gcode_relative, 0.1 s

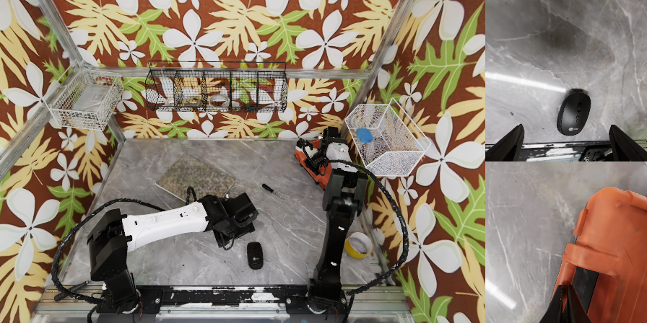R 532 -364 57, 36 20 -91, 68 -73 11, 5. L 188 -48 101, 13 -25 -96, 36 -89 28, 85. Camera -118 -57 882, 63 -1 -78, 0 -100 1

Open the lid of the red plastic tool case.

T1 G91 G1 X0.5 Y-0.7 Z1.3 A-0.1 B-0.1 C0.0 S3.8
T2 G91 G1 X-6.0 Y-6.9 Z-4.3 A1.1 B0.3 C-2.4 S84.7
